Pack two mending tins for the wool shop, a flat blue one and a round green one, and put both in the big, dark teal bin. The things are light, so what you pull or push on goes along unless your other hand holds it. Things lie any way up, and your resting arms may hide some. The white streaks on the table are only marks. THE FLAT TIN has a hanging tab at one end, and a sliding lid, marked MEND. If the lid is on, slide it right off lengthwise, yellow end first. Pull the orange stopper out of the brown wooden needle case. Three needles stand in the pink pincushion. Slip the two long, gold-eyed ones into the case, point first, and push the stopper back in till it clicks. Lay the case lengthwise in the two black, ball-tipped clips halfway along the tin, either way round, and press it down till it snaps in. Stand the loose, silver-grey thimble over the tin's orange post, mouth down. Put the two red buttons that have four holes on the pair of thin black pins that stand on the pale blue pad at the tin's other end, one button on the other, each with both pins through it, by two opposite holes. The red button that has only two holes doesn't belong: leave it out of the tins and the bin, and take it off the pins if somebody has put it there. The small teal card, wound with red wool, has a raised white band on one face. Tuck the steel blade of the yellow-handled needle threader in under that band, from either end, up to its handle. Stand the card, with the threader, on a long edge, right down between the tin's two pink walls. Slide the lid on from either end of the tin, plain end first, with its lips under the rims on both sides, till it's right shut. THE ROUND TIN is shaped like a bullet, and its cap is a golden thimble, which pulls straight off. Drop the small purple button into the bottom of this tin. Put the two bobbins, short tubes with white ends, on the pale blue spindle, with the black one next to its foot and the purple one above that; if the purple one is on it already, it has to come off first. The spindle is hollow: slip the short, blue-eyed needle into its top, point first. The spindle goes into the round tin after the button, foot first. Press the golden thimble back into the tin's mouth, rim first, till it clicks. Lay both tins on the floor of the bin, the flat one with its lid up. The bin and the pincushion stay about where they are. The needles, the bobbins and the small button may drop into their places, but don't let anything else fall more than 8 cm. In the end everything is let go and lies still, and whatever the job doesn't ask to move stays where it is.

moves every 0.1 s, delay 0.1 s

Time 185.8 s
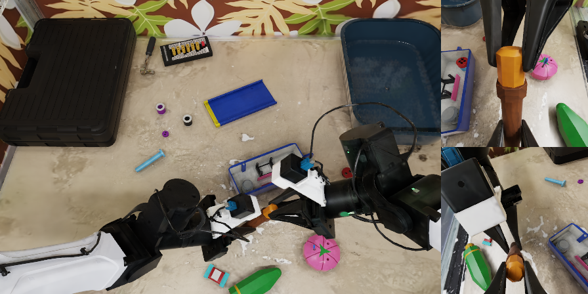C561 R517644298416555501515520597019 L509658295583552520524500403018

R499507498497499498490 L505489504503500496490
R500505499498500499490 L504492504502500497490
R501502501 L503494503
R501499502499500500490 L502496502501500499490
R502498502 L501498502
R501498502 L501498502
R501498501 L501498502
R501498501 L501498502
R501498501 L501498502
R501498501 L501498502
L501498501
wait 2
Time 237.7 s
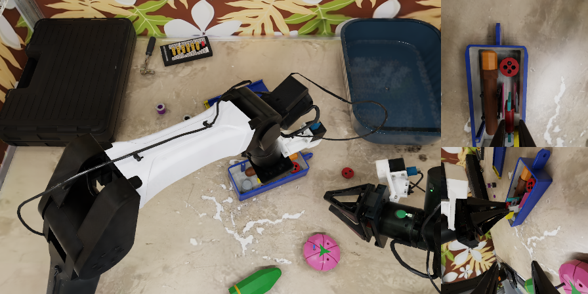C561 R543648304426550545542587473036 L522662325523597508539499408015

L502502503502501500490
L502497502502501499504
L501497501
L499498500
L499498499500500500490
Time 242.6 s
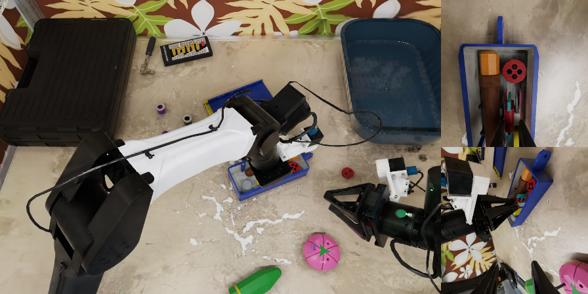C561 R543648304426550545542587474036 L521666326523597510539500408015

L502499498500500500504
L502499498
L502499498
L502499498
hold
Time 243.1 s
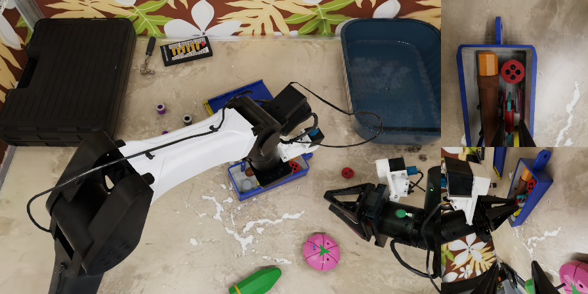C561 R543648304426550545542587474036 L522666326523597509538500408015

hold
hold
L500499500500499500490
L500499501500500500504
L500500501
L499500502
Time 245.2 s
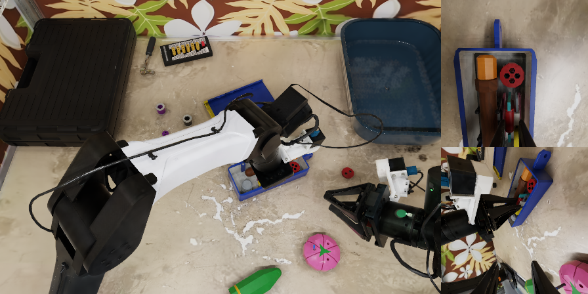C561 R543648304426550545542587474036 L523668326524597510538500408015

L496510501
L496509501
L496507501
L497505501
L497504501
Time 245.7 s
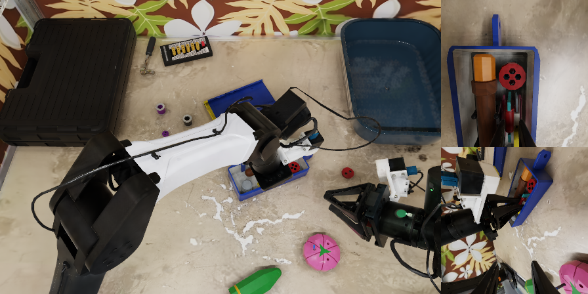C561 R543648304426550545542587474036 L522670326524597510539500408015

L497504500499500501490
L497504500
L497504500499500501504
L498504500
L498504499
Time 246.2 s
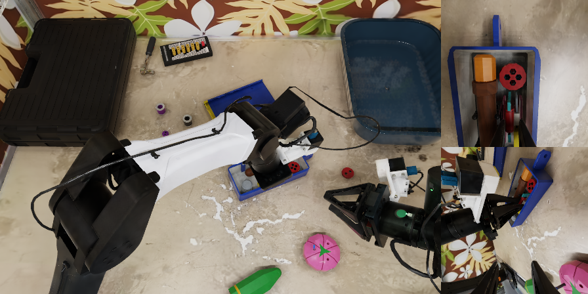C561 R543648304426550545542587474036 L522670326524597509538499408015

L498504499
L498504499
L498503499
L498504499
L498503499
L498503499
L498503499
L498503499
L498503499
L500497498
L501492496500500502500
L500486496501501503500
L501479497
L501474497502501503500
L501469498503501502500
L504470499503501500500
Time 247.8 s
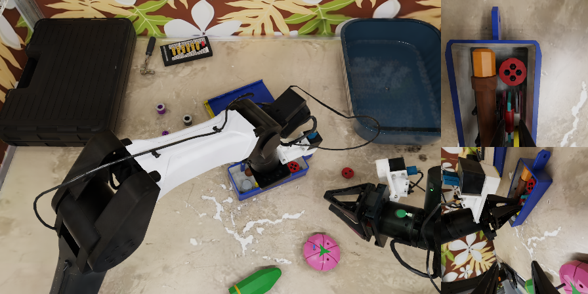C561 R543648304426550545542587474036 L520669325518598508539500408015

L508471500504501498500
L510473501504501496500
L511474502504501496490
L512474502504501495504
L512474502505501495500
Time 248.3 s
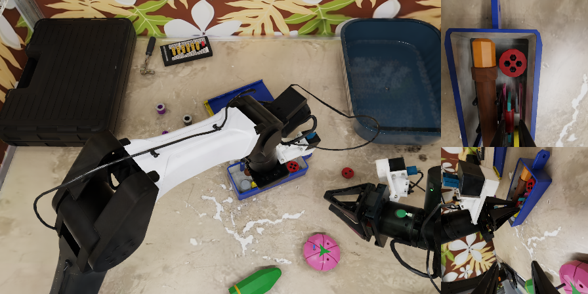C561 R543648304426550545542587474036 L519668325517598507539500408015

L512477501504501495500
L509481500503501496490
L507482500503501496490
L504485501502500497504
L502489501502500497500
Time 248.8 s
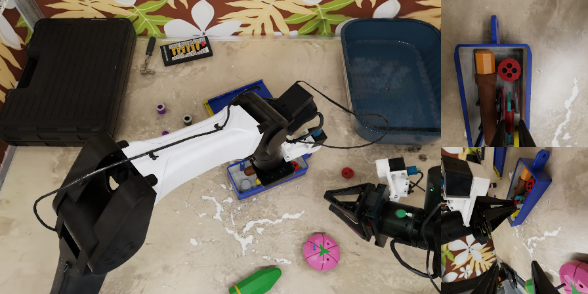C561 R543648304426550545542587474036 L522664326519598510538502407015

L501494501
hold
L500502500
L500503500
L499503500
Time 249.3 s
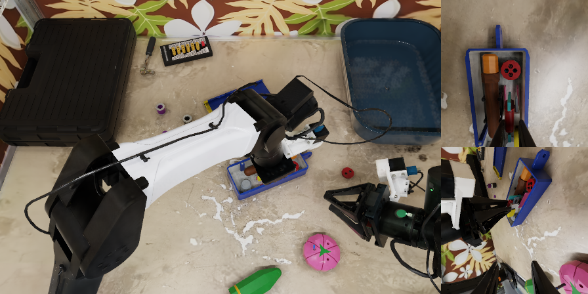C561 R543648304426550545542587474036 L522661326521597511538503407015

L499503500
L499503499
L499503499
L499502499
hold
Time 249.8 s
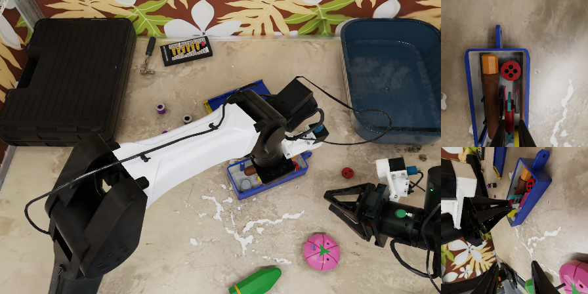C561 R543648304426550545542587474036 L522662326521597512538503407015

hold
L498503502
L497505504500499500500
L497506505
L497507504
L498508503
L498508503
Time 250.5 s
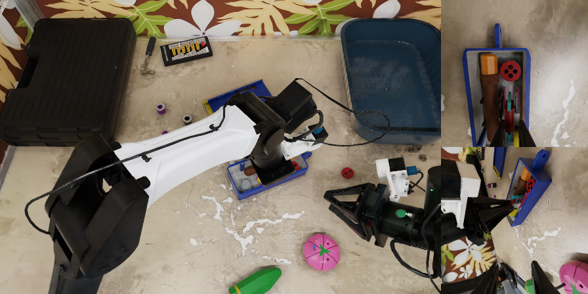C561 R543648304426550545542587474036 L522664326521597512538503407015

L498508503
L499506504
L498507503
L498507503499499501490
L497507502499499501504
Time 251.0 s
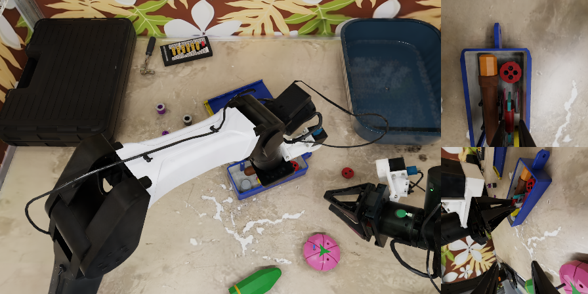C561 R543648304426550545542587474036 L522664326522597512538503407015

L497507502
L497507503
L497506502499499501490
L497506503
L498506502499499501504
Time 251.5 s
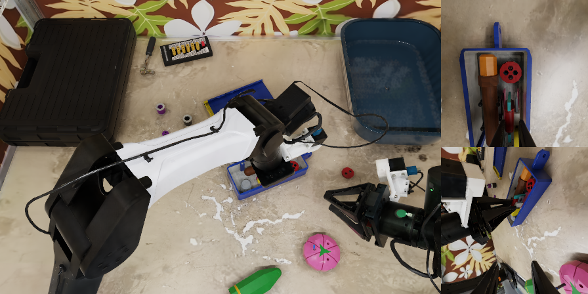C561 R543648304426550545542587474036 L522664326521597512538503407015

L498506502
L499506501
L500506500
L500506500
L500505500
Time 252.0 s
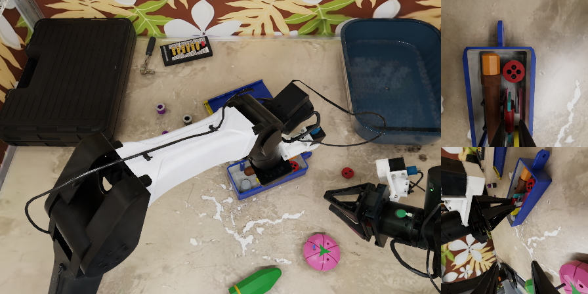C561 R543648304426550545542587474036 L521665327521597512538503408015

L500502500
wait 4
L501499500
L501500500
L502500499
L504501497
L504502497
L503502498
L502503499
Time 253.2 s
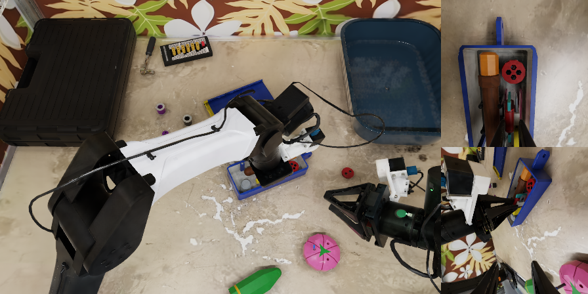C561 R543648304426550545542587474036 L521666327521597512539503408015

L502504498
L501505498
L501506498
L501506497
L500507497
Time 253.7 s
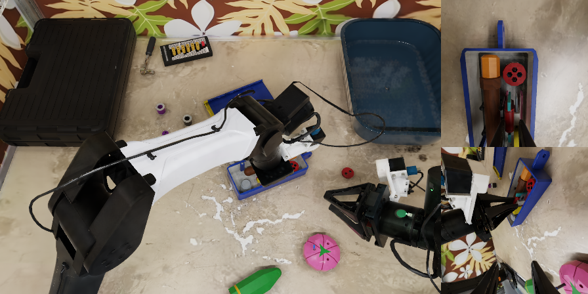C561 R543648304426550545542587474036 L522666327521597512539503408015

L500509496
L499512496
L499514496
L499516496
L499514496
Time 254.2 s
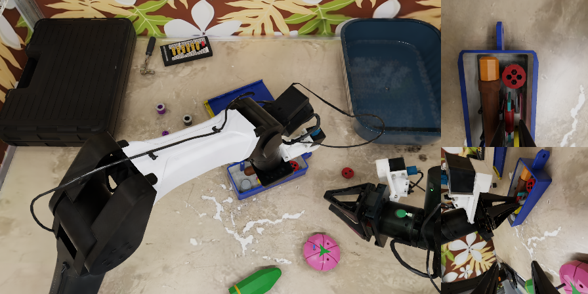C561 R543648304426550545542587474036 L523667327522597512539503408015

L498513495
L498511495
L499507496
L499505497
L499505496
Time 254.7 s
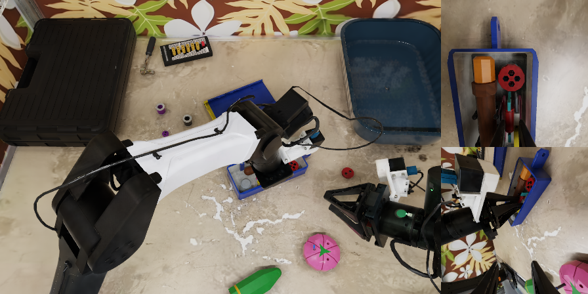C561 R543648304426550545542587474036 L522669327522597512539503408015

L499505496
L499504497
L499504497
L499504497499501501490
L499504497
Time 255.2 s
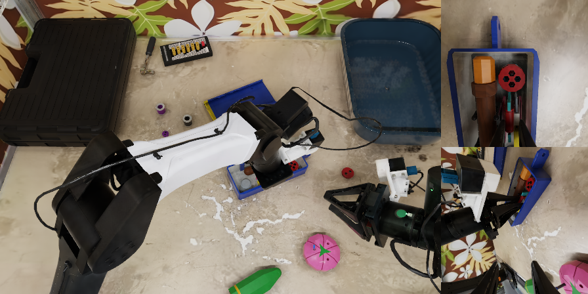C561 R543648304426550545542587474036 L522670327522597512539503408015

L499504497499501501504
L498504497
L498504497499501501490
L498504497
L499504497499501501504
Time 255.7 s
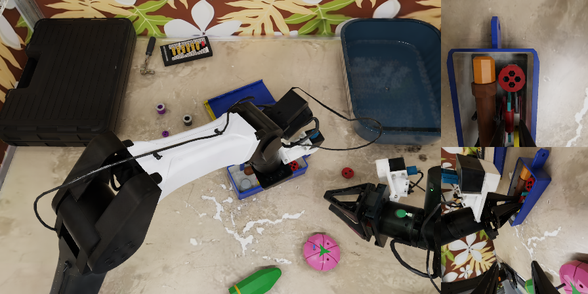C561 R543648304426550545542587474036 L522670327522597512539503408015

L499503497
L499497497499501502490
L499491496498502502490
L499485496498502503504
L499479498498502503500
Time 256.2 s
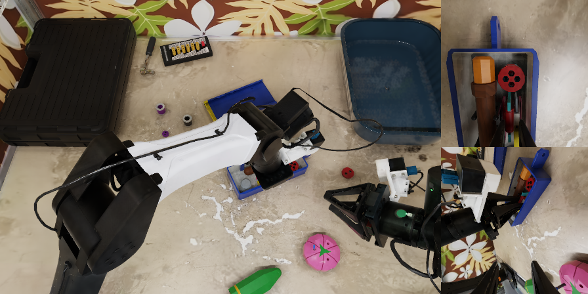C561 R543648304426550545542587474036 L522669326519597511539503408015

L500474500499502502490
L501470501500502501490
L501475502500502500504
L501480502
L502485502
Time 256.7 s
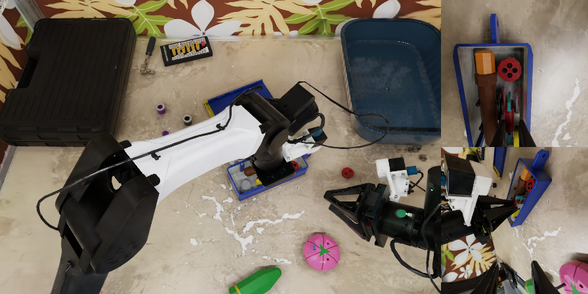C561 R543648304426550545542587474036 L521665325516598509538502408015

L502486503502502499490
L504485505502502498490
L505485505502502498504
L504487505502502497500
L502492503
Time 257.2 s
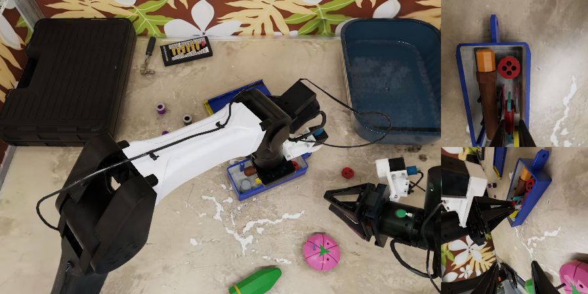C561 R543648304426550545542587474036 L522663326517598510537503407015

L500496501501500499490
L500496501
L499496501501499499504
L500496501
L500496501
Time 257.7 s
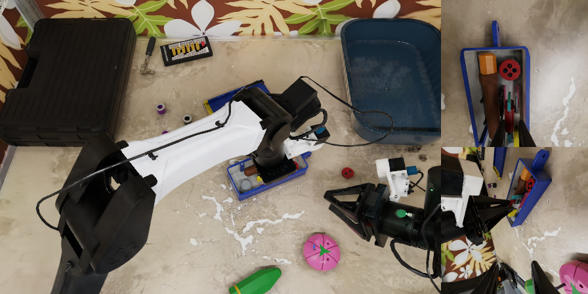C561 R543648304426550545542587474036 L522663326517598510536503407015

L499496501500500499490
L500497501
L500497501500500499504
L501497500
L501497500
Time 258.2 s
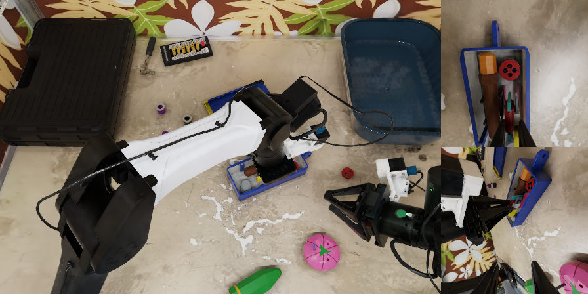C561 R543648304426550545542587474036 L522663326517598510536503407015

L500500500500500499490
L500503501
L499506502500499499504
L499507502
L499507502
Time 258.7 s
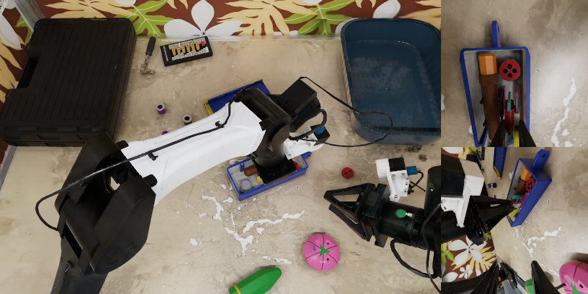C561 R543648304426550545542587474036 L522663326517598510536503407015

L499506502500499499490
L499506502
L499505502500499500504
L499504502
L499504502
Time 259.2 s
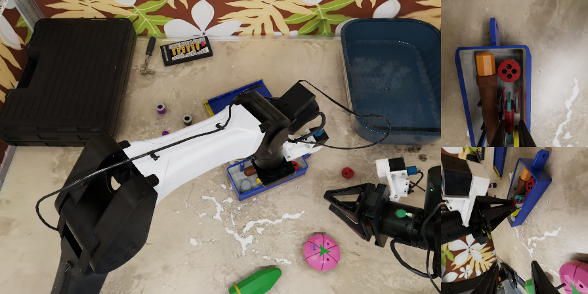C561 R543648304426550545542587474036 L522665326517598510536503407015

L499504502500499500490
L499504502
L498503502500499500504
L499503502
L498503502
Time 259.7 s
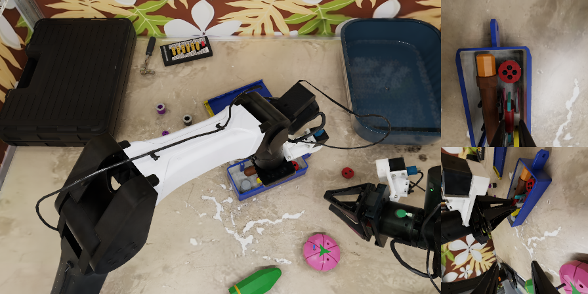C561 R543648304426550545542587474036 L522665326518598510536503407015

L498503501499499500490
L498503501
L499502500499500500504
L500502499
L501502499
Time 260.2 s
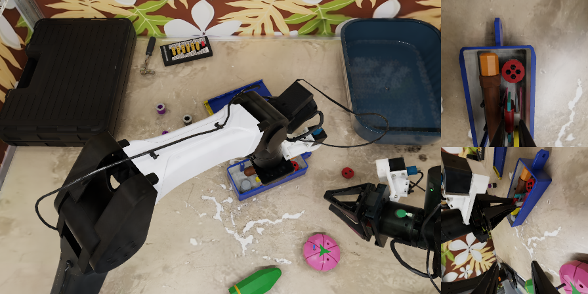C561 R543648304426550545542587474036 L521665327518598511537503407015

L501502499499500500490
L501502499
L500502499500500500504
L500502499
L500502499
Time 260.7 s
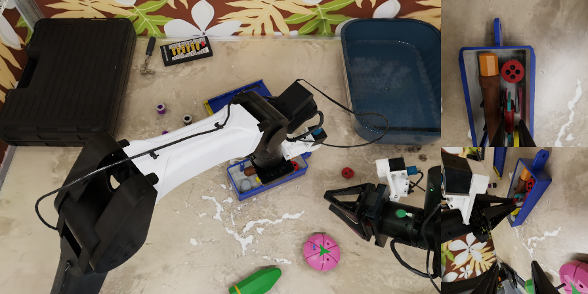C561 R543648304426550545542587474036 L521665327518598510537503407015

L501501500500500500490
hold
L501500500500500500504
L501500499
hold
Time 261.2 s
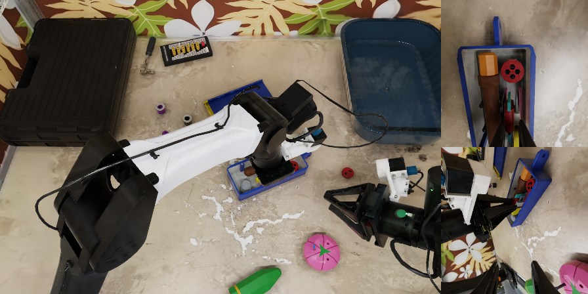C561 R543648304426550545542587474036 L521665327518598510537503407015

L502501498500500500490
L503502497
L502502497500500500504
L501502497
L501503497
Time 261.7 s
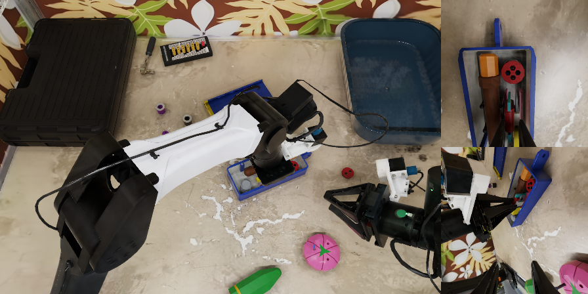C561 R543648304426550545542587474036 L522665327518598511537503407015

L501502497499500500490
L501501497
L501501497499500500504
L501501497
L501501498
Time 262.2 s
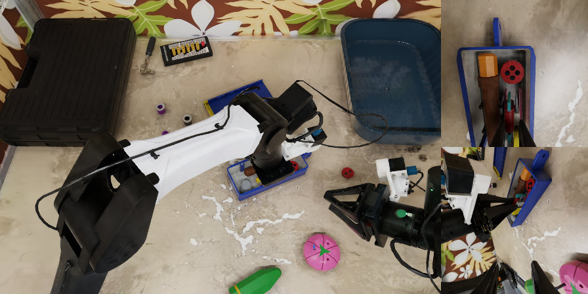C561 R543648304426550545542587474036 L522666327518598510537503407015

L501501498500500501490
hold
L499501499500500501504
L498501501
L498501501
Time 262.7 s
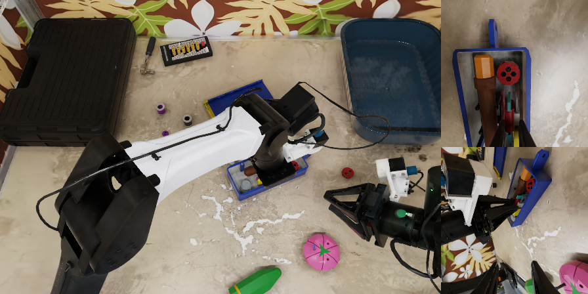C561 R543648304426550545542587474036 L522666326519598510537503407015

L498501501500500501490
L498501501
L497501502500500501504
L496502504
L495502504
